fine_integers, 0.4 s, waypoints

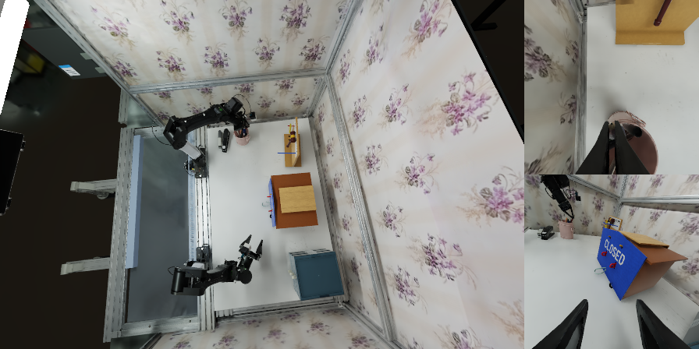R 310 -196 143, 50 86 -11, 85 -47 24, 59. L 326 463 150, 57 3 -82, -2 -100 -6, 6. Camera 352 -168 1279, 3 27 -96, 99 -11 0
31005,-19578,14304,-16199,-12130,-16617,5896,32598,46289,14958,-29506,618,-9252,590

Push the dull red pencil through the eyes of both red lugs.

27901,-16081,15194,-17857,-13772,-18322,5424,33663,45410,18979,-29541,629,-9232,0
